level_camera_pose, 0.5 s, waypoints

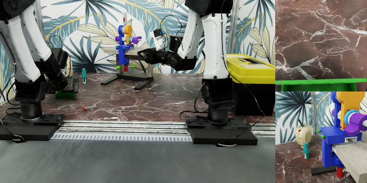R 25 164 1030, -79 -5 61, 61 2 79, 44. L -327 326 952, -5 66 75, 100 -2 8, 94. Camera 354, 0 32 95, 100 0 0
R506541508421495561561502579044 L418582488495566575600498508094

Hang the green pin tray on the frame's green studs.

R506541507422494562562503578044 L418585488493567574600500509095
